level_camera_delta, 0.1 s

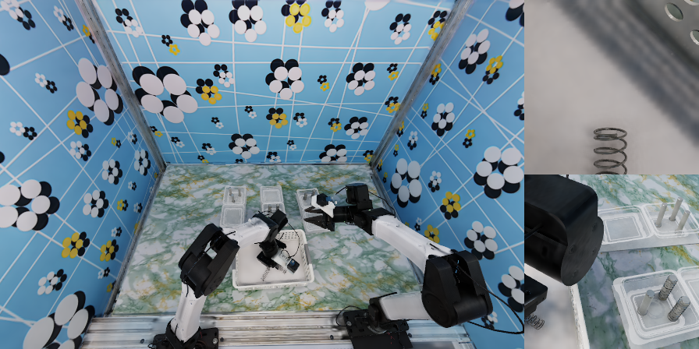R 175 693 414, -88 43 21, 20 -9 98, 34. L 68 859 293, 31 91 -26, -65 0 -76, 15. Camera 878, 1 75 66, 100 -1 0

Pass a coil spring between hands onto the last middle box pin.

R500500500500500500501 L501492502503500499485
